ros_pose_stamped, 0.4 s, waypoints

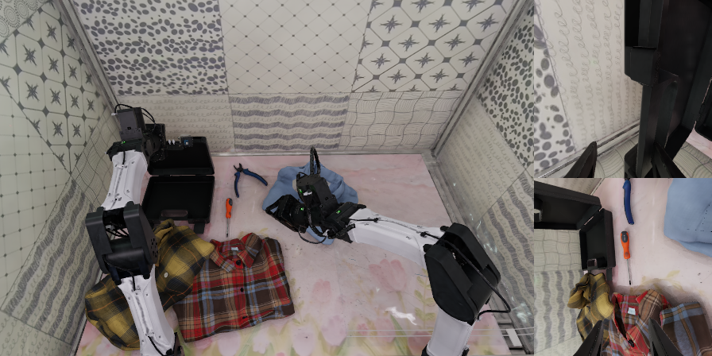R 371 60 154, 43 67 -60, -8 -64 -77, 42. L 601 403 235, 82 -2 -57, -57 1 -82, 50. Camera -112 77 893, 64 0 -77, -1 -100 -1
right_pose: {position: {x: 0.3707, y: 0.0601, z: 0.1537}, orientation: {x: -0.885, y: 0.131, z: -0.184, w: 0.407}}
right_gripper: {position: 0.0423}
left_pose: {position: {x: 0.6010, y: 0.4029, z: 0.2352}, orientation: {x: -0.619, y: 0.634, z: -0.334, w: 0.322}}
left_gripper: {position: 0.0495}

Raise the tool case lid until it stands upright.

right_pose: {position: {x: 0.3447, y: -0.0056, z: 0.1347}, orientation: {x: -0.928, y: 0.075, z: -0.145, w: 0.336}}
right_gripper: {position: 0.0516}
left_pose: {position: {x: 0.6047, y: 0.4064, z: 0.2442}, orientation: {x: -0.622, y: 0.622, z: -0.338, w: 0.336}}
left_gripper: {position: 0.0493}
